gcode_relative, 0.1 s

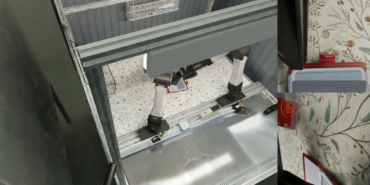R 277 -93 39, 19 85 -50, -11 -49 -87, 27. L 264 -7 15, -16 -65 -74, -98 20 3, 0. Camera -483 624 1173, 55 -24 -80, -40 -91 0

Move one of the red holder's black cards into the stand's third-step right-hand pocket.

T1 G91 G1 X1.8 Y2.0 Z4.0 A0.3 B-0.4 C0.0 S26.4
T2 G91 G1 X0.0 Y0.0 Z0.5
